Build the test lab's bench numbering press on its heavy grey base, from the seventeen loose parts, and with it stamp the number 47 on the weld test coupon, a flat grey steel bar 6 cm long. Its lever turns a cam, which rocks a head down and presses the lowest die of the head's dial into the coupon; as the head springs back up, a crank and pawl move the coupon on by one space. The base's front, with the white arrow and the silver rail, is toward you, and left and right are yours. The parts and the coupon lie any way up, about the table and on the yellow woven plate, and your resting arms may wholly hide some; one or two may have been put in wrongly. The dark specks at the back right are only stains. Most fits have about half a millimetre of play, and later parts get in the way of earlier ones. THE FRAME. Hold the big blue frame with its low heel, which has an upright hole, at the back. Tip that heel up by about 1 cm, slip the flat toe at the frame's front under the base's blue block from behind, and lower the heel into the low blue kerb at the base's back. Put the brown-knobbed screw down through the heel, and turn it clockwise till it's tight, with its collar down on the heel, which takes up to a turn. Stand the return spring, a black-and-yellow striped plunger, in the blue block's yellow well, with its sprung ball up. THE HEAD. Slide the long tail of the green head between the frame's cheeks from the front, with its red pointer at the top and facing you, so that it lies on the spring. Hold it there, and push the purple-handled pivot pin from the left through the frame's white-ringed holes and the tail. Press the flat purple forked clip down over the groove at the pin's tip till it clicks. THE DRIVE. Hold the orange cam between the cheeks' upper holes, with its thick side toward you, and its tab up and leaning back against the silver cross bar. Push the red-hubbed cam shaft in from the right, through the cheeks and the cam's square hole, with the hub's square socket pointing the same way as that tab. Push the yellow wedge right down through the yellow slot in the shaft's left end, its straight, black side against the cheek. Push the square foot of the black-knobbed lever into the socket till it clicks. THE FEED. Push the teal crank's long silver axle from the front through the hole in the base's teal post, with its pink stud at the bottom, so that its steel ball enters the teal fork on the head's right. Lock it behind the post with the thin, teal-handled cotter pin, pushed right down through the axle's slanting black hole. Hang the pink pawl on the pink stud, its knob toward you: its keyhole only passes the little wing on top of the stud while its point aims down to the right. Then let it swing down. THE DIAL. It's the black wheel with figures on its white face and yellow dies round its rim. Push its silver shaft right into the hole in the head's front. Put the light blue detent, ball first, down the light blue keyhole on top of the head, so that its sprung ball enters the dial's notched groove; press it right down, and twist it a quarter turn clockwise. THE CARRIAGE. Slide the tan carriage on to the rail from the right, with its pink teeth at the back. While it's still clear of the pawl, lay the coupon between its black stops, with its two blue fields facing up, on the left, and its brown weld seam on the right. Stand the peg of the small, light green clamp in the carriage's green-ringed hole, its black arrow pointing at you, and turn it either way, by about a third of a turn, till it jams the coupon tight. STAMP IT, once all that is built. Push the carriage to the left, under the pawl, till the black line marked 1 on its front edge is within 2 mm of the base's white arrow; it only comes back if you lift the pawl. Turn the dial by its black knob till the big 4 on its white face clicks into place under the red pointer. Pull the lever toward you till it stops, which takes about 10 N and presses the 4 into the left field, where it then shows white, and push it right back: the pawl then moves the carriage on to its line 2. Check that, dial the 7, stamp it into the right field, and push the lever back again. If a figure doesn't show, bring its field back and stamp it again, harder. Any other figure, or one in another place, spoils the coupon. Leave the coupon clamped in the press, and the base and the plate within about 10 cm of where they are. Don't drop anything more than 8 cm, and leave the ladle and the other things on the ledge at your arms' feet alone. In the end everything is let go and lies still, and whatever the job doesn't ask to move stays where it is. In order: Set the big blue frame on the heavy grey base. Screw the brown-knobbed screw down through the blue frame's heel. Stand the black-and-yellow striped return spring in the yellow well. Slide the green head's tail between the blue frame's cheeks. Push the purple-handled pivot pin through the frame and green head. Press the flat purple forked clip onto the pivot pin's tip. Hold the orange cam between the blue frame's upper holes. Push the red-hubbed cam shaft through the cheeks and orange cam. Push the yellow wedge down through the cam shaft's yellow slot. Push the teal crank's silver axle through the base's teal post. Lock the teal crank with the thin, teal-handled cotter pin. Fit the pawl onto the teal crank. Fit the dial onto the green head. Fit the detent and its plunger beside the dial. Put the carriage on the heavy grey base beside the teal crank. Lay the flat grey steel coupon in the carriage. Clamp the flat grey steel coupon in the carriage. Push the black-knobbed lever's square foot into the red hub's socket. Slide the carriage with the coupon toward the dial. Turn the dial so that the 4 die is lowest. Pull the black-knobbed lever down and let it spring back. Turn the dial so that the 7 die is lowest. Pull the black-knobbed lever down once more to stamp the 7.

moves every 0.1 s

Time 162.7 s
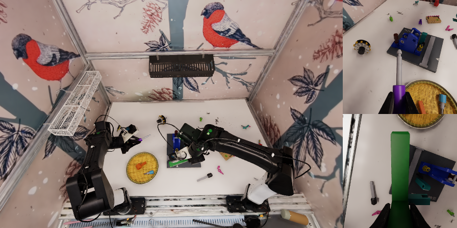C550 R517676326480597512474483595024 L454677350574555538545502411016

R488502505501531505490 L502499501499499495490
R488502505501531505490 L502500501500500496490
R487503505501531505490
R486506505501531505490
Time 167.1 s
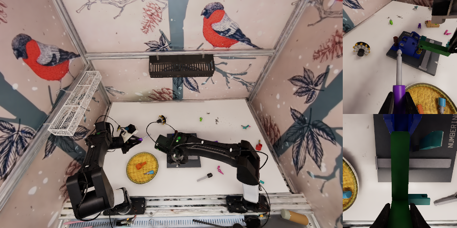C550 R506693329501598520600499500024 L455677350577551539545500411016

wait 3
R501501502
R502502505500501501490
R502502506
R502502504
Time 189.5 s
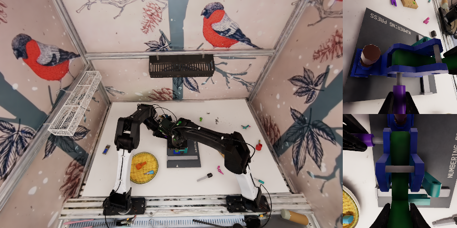C550 R506697348499599515600501500024 L492705369573559465502448415016

L522499498499502495500
L522498499499502494500
L522498499500502494500
L522498498500502494500
L522499498499502494500
L522498498499502494500
L515501498500501495500
L510503498500499495500
L507504497500499495500
L507503499500501496500
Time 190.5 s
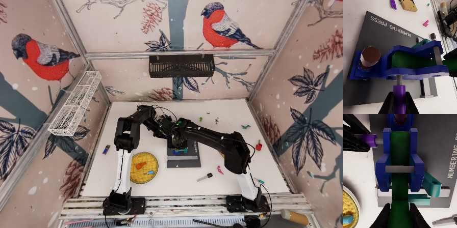C550 R506697348499599515600501500024 L493705369575557466501448415016

L504503502500503498500
L503500502500504500500
L503499502499504501500
L503498500499502501500
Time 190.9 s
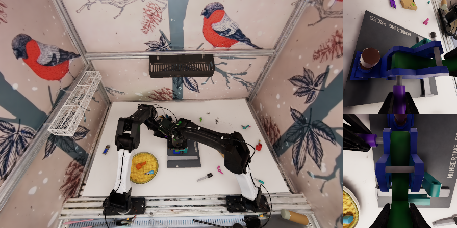C550 R506697348499599515600501500024 L493705369574558465500448414016

L503497499499500500500
L504499497499499499500
L504500496499498499500
L503502496500499498500
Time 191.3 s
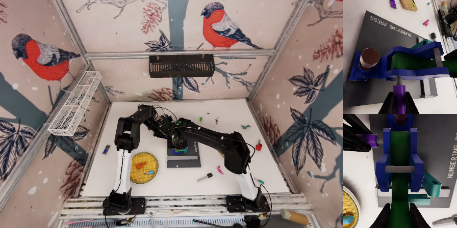C550 R506697348499599515600501500024 L494705369574558466501448414016

L503503498499500497500
L502503498
L502503497
L502503497
L502503497
L502503497
L502503497
L502503497
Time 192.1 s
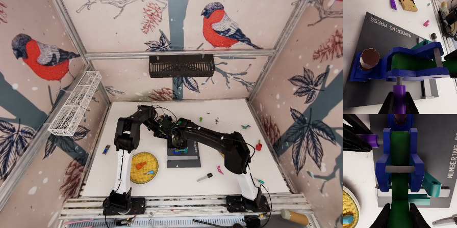C550 R506697348499599515600501500024 L494705369575557467501449414016

L502502497
L502502497
L502502498
L502502498
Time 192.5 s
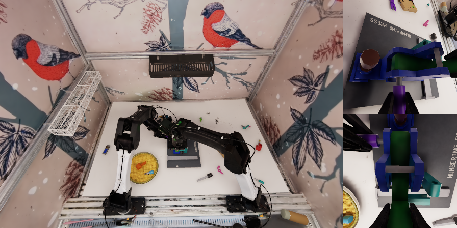C550 R506697348499599515600501500024 L494705369575557467500449414016

L501502497
L501502498
L501502498
L501502498
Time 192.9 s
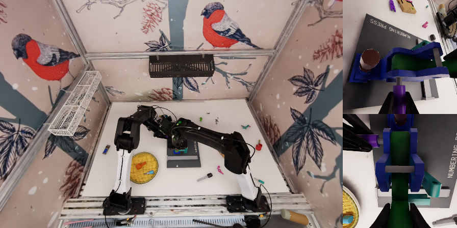C550 R506697348499599515600501500024 L494705369576555467500448414016

L501502498
L501502498
L504501498
L507501499
L507501499
L509501499500501501500
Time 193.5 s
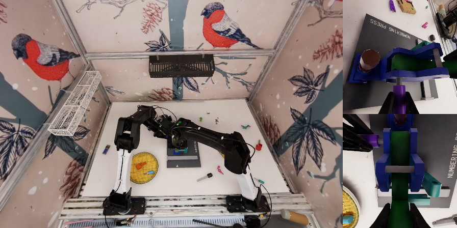C550 R506697348499599515600501500024 L494705369577555466500448415016

L512500500
L511501500
L513500500
L513499500
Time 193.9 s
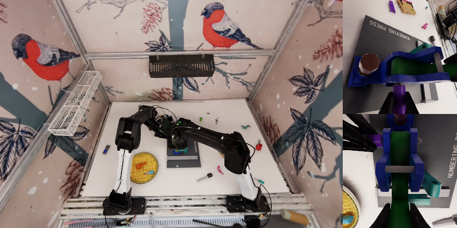C550 R506697348499599515600501500024 L496705369577555466500447415016

L512499500
L510499500
L508499500
L508499500
L508499500
L508499500
L508499500
L508499500
L508499500
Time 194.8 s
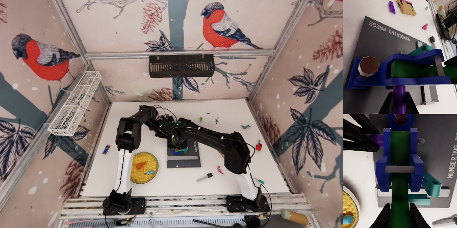C550 R506697348499599515600501500024 L496705369576555466500447415016

R499500500500500500524 L506499500501500501490
R499500500500500500524 L503500500500500500490
R500493498500500500515 L503500500500500500525
R500485497 L504500499500500500526
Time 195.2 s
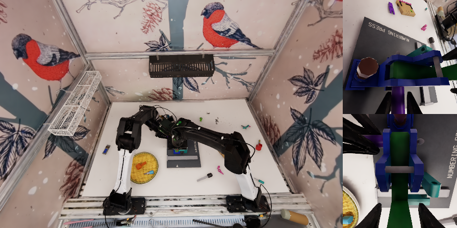C550 R506697348500599515600500500048 L498704368577553465499446416030

R501478496 L496497503501501501519
R500473496 L485496510503500503500
R501472505498505501491 L479493513504500503500
R501471514496510502491 L475491515504500503500
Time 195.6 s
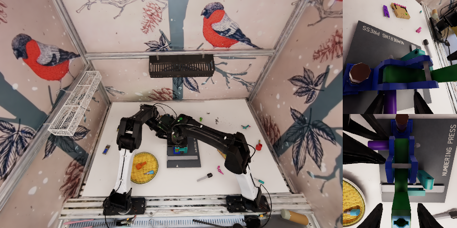C550 R505688350497598517600503499042 L497701368578551463497444417040

R506477523494516502495 L466487517509494503500
R514491527489521501500 L461484516514490503500
R526506522486523500500 L456480510518487504500
R530512516485523501500 L456468511525486504500
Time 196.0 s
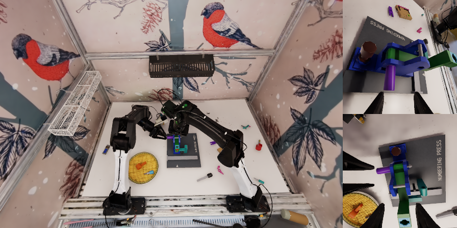C550 R508681362496599516597508479040 L487699367581550471504445417040

R525512506487518501500 L464468514526488504500
R524515504488517503500 L464472511525488505500
R526518504489517504500 L462478507523487505500
R526519503490516505500 L462482503520487505500
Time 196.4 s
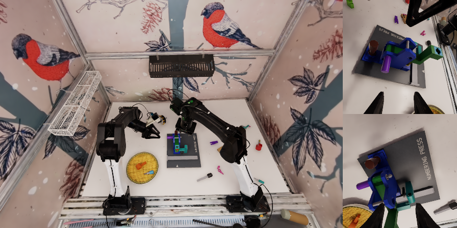C550 R519687365500600505592502461040 L478690365584553488513458410040

R528511507494517507500 L461479502522487505500
R528505508497518509500 L463478501523487505500
R529506507497518510500 L463478497522487505500
R529510506497518510500 L464479495522487506500
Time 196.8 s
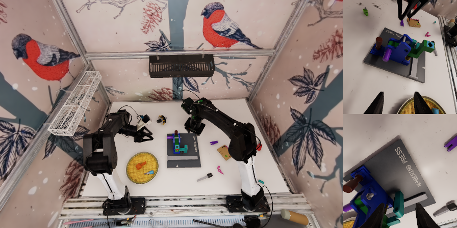C550 R531692367497600501583503445040 L469684360585553505524470408040

R529514506497517509500 L466481494521487506500
R529516505497516509500 L468483492521487506500
R518509504498512508500 L474487498518490506500
R519509503498512508500 L477489498518490506500
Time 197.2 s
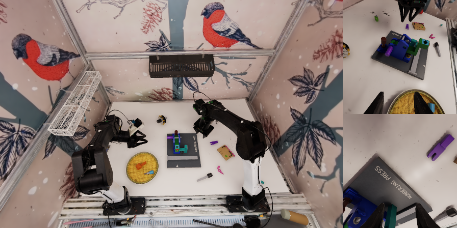C550 R543698369494600498573503432040 L462679353584551519534479408040

R521510502498513508500 L479491495518490506500
R528514499497515508500 L478492489519488506500
R522509500498513507500 L481491495518489507500
R522509501498514507500 L484492505515492507500
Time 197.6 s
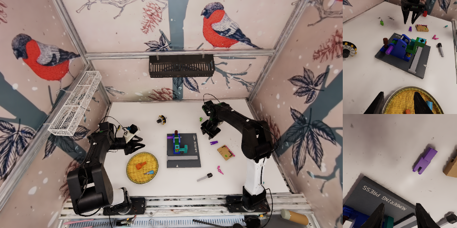C550 R553704370491599496563503422040 L460677347582549531541489409040

R523509501498515508500 L487496513511494507500
R527512498497516508500 L487499514508495506500
R529511499496517508500 L487500513507495506500
R524508499497516508500 L487501512506495507500
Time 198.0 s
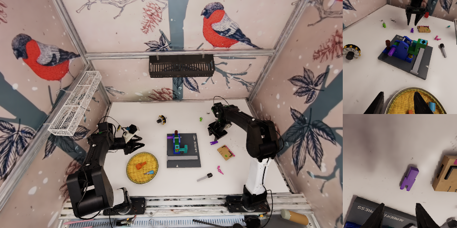C550 R563708370487599494552502414040 L459676347582548533541491409040

R517504499497514508500 L489501511506496506500
R512502497497512507500 L492501508505497506500
R505499497498509506500 L493501506504498506500
R503498496498508506500 L495502504502498505500
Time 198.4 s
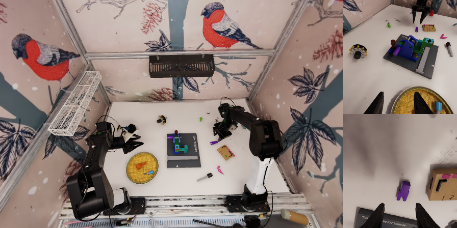C550 R570711371484598495540502408040 L457676350579549537544497410040

R502497495497509506500 L497502503501499503500
R504496495497509506500 L498501501
R505496495497509506500
R504496494497509506500
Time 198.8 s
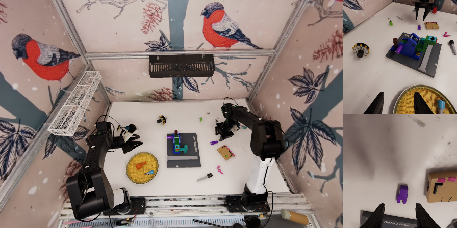C550 R573711371481598495533501406040 L456677350577551539545499411040

R503496493496509506500
R502496493496508506500
R499496493497506505500
R496496493497504505500
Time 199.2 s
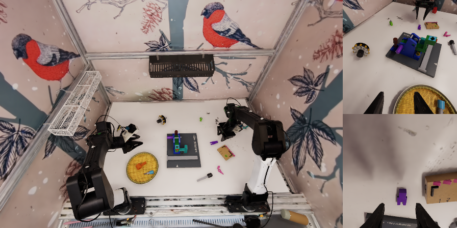C550 R575711371480598495527501404040 L456677350577551539546499411040

R494496493497503505500
R494496492498502505500
R495496492498502504500
R495496493498502504500
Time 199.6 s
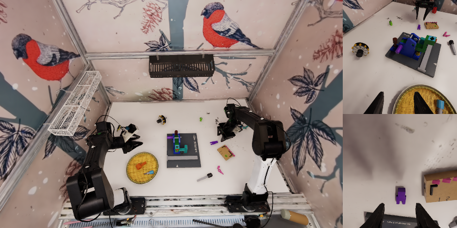C550 R575711371478597494526500404040 L456677350577551538545498411040

R496496495498502503500
R497497496498501503500
R499499496
R500499498
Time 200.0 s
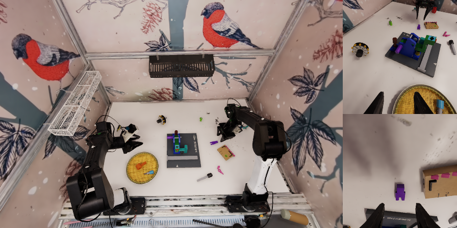C550 R574710370475597493525500403040 L456677350577551538545498411040

hold
hold
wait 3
R498505500
R495511499501500499500
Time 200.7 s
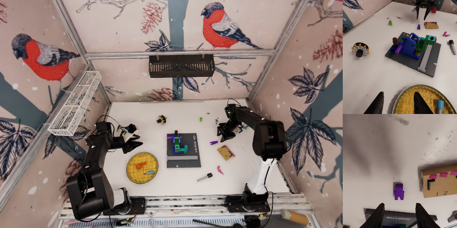C550 R574710369475597493525499403040 L456677350577551538545498411040

R493516499
R493518501501501498500
R494513504
R495514505
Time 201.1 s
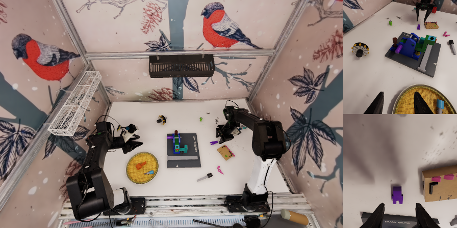C550 R572713368475597493524499403040 L456677350577551538545498411040

R497516503
R498515502
R498516501
R498517501
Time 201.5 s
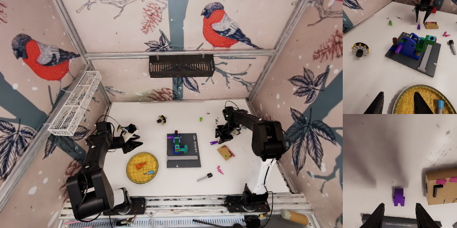C550 R572714369475597494524500403040 L456677350577551538545498411040

R498518501
R498519501
R498521501
R498521500
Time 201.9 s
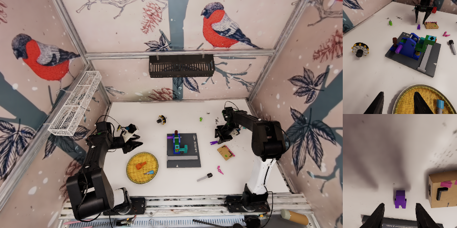C550 R571715369475597496524502403040 L456677350577551538545498411040

R498520499
R499518499498499498500
R499517498498499498500
R500517498498499498500
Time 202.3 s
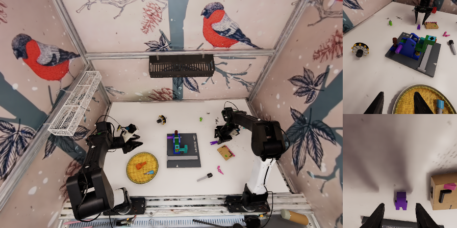C550 R571717369475597496524502403040 L456677350577551538545498411040

R500517498497499498500
R500514498498500498500
R501508499
R501502501
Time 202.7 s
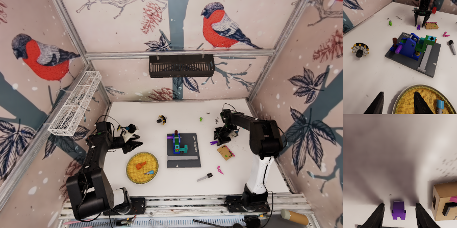C550 R570720368476597493524500403040 L456677350577551538545498411040

hold
hold
R501500501500500499461
R501500501500500499461
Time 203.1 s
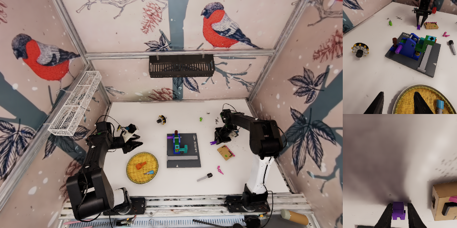C550 R570720368476597493524499403018 L456677350577551538545498411040

R501500502501500500483
R500500502501500500488
R500500502501500500488
R500500501500500500488
R500492501
R500484500
R500476501
R500469501
